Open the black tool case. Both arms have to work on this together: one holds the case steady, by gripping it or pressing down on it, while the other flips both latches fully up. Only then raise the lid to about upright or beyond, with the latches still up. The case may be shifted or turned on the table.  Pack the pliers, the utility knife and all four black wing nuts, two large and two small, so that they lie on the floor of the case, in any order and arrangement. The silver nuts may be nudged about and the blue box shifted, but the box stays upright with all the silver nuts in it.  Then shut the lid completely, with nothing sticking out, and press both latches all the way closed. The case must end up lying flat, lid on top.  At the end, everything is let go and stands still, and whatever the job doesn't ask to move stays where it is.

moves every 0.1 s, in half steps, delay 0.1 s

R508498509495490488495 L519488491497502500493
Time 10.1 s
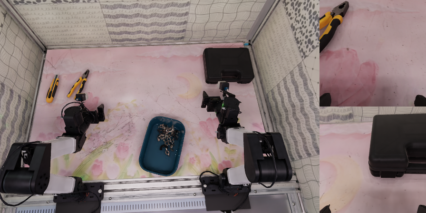C568 R562707355490539591599508508093 L421719340504555583600493500092

R516494515489478478495 L539474481494504500493
R520490522488472471492 L561458473494506500484
R513480526489468470494 L567448470494506500487
R503484519489468472500 L557456471492502499493
R502488514487466474495 L554464471487500501487
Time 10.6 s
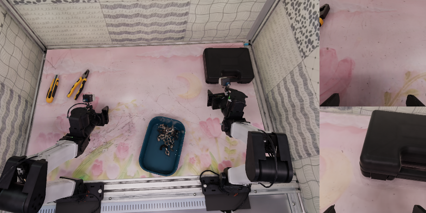C568 R566707359487548587598495518083 L433712335511557582599493491074

R505488514487468474495 L556466469487498501487
R505486514487468474500 L557466468487498501493
R505488514487468474494 L559466467489498502487
R505494512485468474494 L559468467489496502487
R508500509483470475500 L557470468490496501493
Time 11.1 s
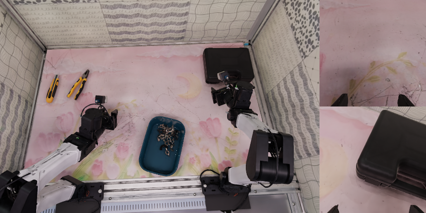C568 R569704363482556581592481534073 L448707328516563576599493485050

R508504509483468475495 L557474468490496501500
R508504509482468473495 L557474468490496501500
R508502509483468475500 L559474470492496499500
R508500509483468475494 L561480470492496499500
R509498508483470475494 L563492468489496502500
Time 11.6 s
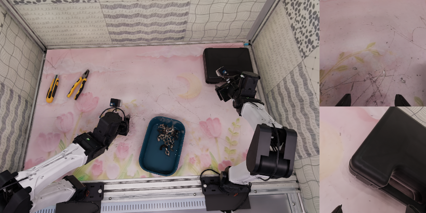C568 R572704366480565574582471548067 L462703321520567572598492480049

R509500508483470478500 L561498470490498504500
R511500506483470478495 L563498471490498504500
R512500505482470476495 L563498471491498502500
R511500504482470476500 L563500474491498502500
R512498505480468472494 L560502474493498501500
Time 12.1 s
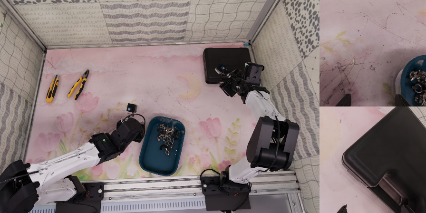C568 R575702370480574564566462565058 L479704313523573565596492474049

R519498507478466469494 L557504477493496501500
R517502501482474476500 L535500485496494501500
R520504498479474473495 L516496497499492501500
R521506497476470470495 L497492505501492501500
R525500507475466466492 L497490508503492500500
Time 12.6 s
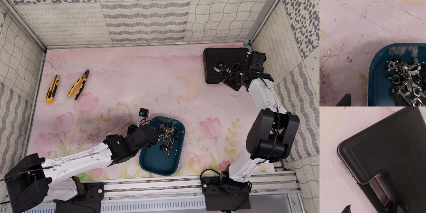C568 R578701373483582554547459578048 L487706309524576561596491474049

R528498507475464463494 L498490510503494500500
R526502499474464464492 L498490510503494500500
R520506493474468467494 L498492507
R518508490475472472500 L498496504
R511510485480480480500
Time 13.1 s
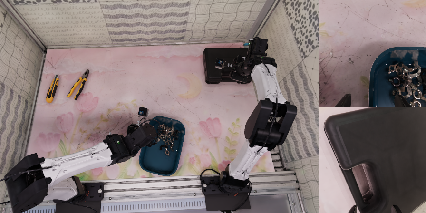C568 R584699378492589544523459588037 L487704310523575563597491476049

R509508486481482482495
R506504489483482483495
R509500498484480482500
R507500499483478481500
R503504492484484488500
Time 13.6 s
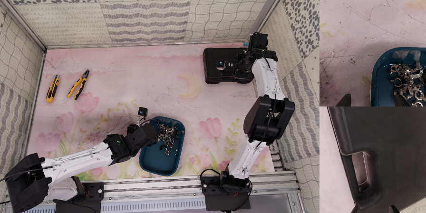C568 R586699379498592539511462592033 L486705310522575563597491476049

R498508489485488492500
R495510483487494498500
R494508487490496498500
R494506490492496499500
R494506490493496501500
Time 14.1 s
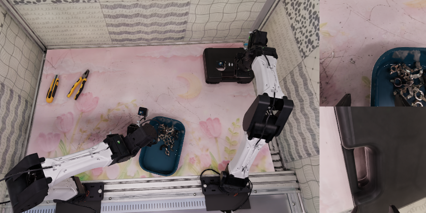C568 R587699379500594535505465594033 L486705310522575563597491476049

R493504493494496500500
R496502496
hold
hold
hold
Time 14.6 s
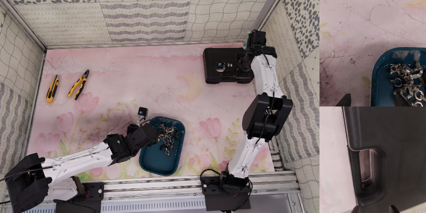C568 R586699378500595532503468595033 L486705310522575563597491476049

hold
L503518500500500500495
L506536500500502500495
L507552499500502500493
L503562497500502500495
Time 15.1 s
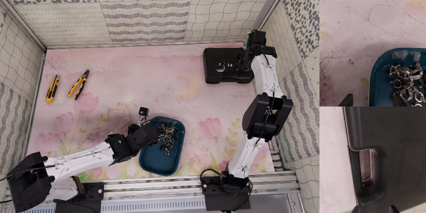C568 R586699378500595532503468595033 L487706310522575563597491476044

L499560496
L502554496
L503536497
L501520499
L500510497501502499495
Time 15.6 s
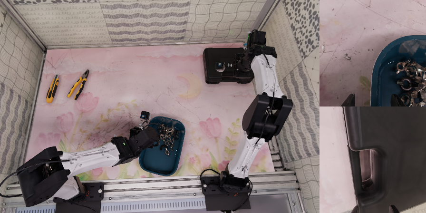C568 R586699378500595532503468595033 L487716310522575563597492477041

L497508497501502499495
L495512494500502500492
L493512493499502501492
L493512493500502503492
L497506497499502501492
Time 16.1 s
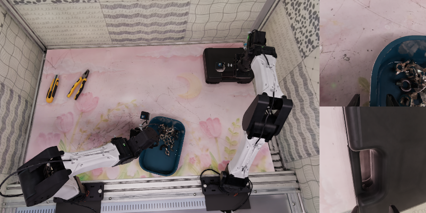C568 R586699378500595532503468595033 L487717310522575563597491476028

L500502497500502500492
L501500499500500500492
L500500497500500500492
L500500497500500500492
L500500497500500500493
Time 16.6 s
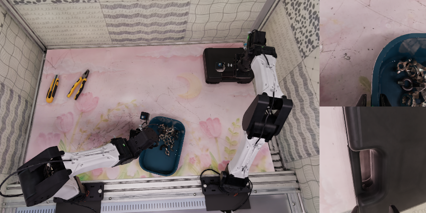C568 R586699378500595532503468595033 L487717310522574563597491476015

L499500499500500500494
L500500500500500500495
L499500501500500500495
L497500500500500500495
L497500500500500503495
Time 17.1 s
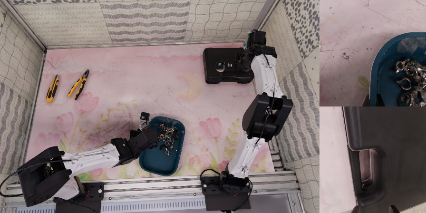C568 R586699378500595532503468595033 L487717310523574563597491476006

L497500500500500503495
L477500510500500503506
L453500520
L433500527
L417500533
L416500534
L420500533
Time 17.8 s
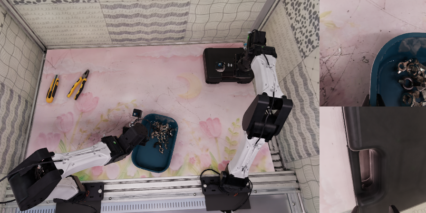C568 R586699378500595532503468595033 L478717314523575563597490476006

L422500532
L423500531
L425500529
L426500531
L426500531
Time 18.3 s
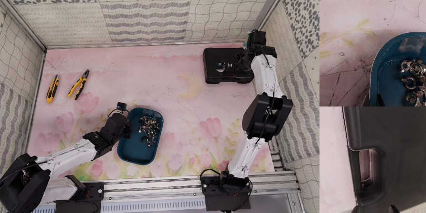C568 R586699378500595532503468595033 L461717321522575563597490478006

L426500531
L427500530
L429500528501506501500
L430500527501506501500
L435500523501506501500
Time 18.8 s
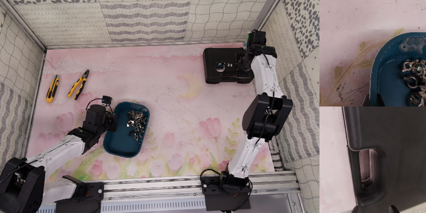C568 R586699378500595532503468595033 L446717328522575563597490478006

L458500516501506501500
L484500509501506501500
L500500503501506501500
L503498503501506501518
L501498504501504501518
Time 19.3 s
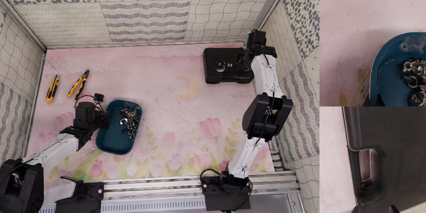C568 R586699378500595532503468595033 L439717330521575563597491477012

L501500504500504500512
L501500504
L501498504
L504494504
L504470504
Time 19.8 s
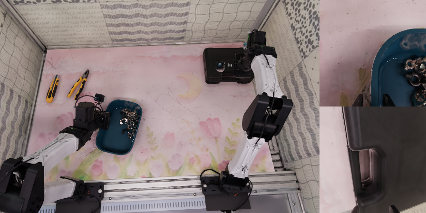C568 R586699378500595532503468595033 L439718330521575562597492476023

L501448504
L501426504
L501414504
L501440499
L499472493
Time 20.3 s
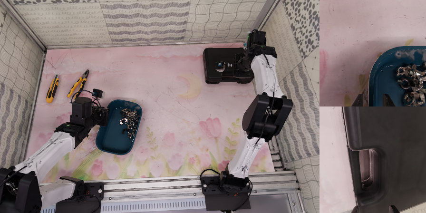C568 R586699378500595532503468595033 L440706332523573564597492475023

L499496487
L499498490
L500492497
L501490499
L501488501
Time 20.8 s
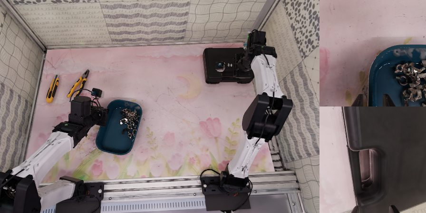C568 R586699378500595532503468595033 L439707330522576561597492475023

L501488501
L503490503
L503494503
L503496503
L500496503
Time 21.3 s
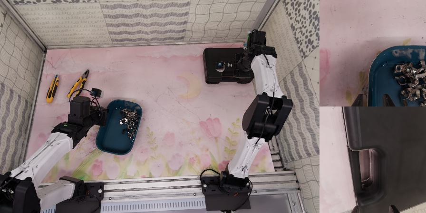C568 R586699378500595532503468595033 L439706330522575562597492476023

hold
hold
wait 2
R499522499 L520492514498506504495
R499542499 L544482528497514505495
R499556496 L564480542494520508490
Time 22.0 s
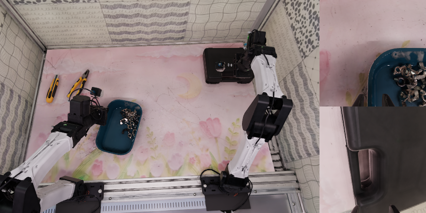C568 R587701378500595533503467594033 L442703333524574563596491474019

R499556496 L570490543491524511491
R501548501503498500500 L566504535488526513494
R501546504 L566510532488526516494
R501548501 L566512532488528516495
R499550501 L569514533488528516495
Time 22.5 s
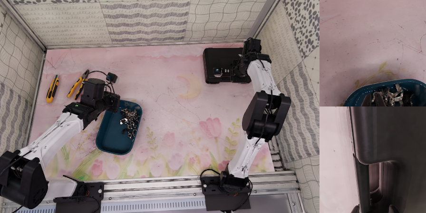C568 R586710377500595532503468595033 L457697344530576557591494459002

R499548501 L567520534486530518500
R499546501 L570524534486530518500
R497544500 L570528531486532518500
R496544498 L571534528485532516500
R495546497 L572538527483534517500
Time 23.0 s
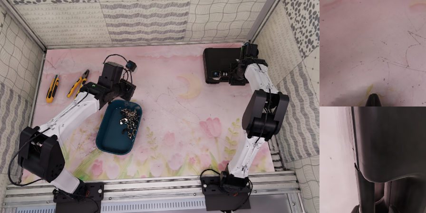C568 R587717378500594534502467594033 L472695354534580550584499445000

R496546496 L572540527483532517500
R498536494 L569544524483532517500
R498526494 L565550520483532517500
R496518496499498501495 L540550502484524515500
R496516493497498503495 L516548488487516512500
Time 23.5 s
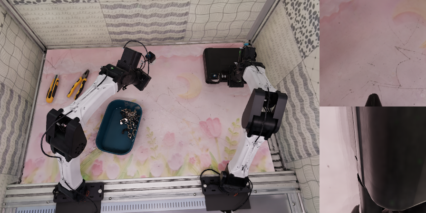C568 R587720378500594534502466594031 L486695364537583542574502432000

R496516493497498503490 L499546477487510509500
R496512496497498503490 L498538483490508506500
R495510497497498503490 L501536486491508505500
R496508498499500501490 L501536489491506505500
R496508498499500501495 L499534490491504505500
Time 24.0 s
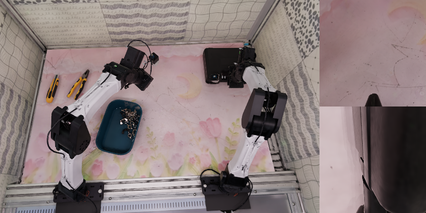C568 R587721378500594533501467594023 L486697362536585538571501430000

R496508498499500501495 L501530492493504504500
R474506486497494503495 L500522494
R452504473498488504505 L500510497
R430502460497482505500
R408498450494476505500
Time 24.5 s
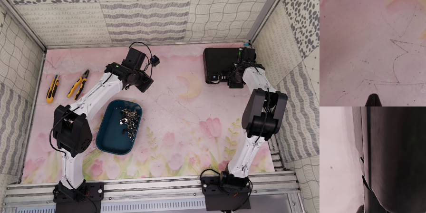C568 R586721377500593536501464593023 L486700362535587535570500429000

R387494442490470506500
R500500500500500500500 L500500500500500500505
R500500500500500500500 L500500500500500500505
R511498509 L500500500500500500505
R507496507 L500500500500500500505
